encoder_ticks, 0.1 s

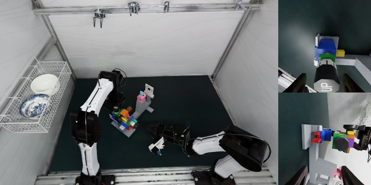R joints 48 89 21 54 -13 -93, 231 14 112, 45 86 -25, 12 22 97, 59. L joints -17 113 110 -89 0 -67, 350 204 167, -3 1 -100, 78 -63 -3, 66. Camera -129 82 875, 64 -2 -77, -4 -100 -1
2594,3060,2285,2662,1895,986,59,1856,3330,3305,1036,2048,1281,66

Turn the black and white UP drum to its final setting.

2594,3060,2285,2662,1895,986,60,1853,3323,3305,1046,2043,1289,66
